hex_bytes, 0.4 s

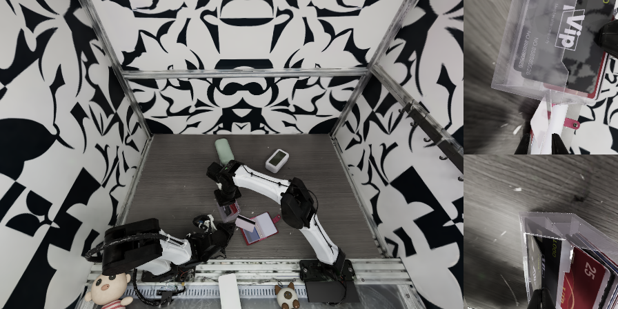R -26 824 375, -10 99 -7, 92 12 38, 1. L 2 855 283, 55 52 66, 33 -85 40, 17. Camera 896, 0 78 62, 100 0 0

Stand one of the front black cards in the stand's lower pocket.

80B82E8117157F3804FFF800800800800800800D1D
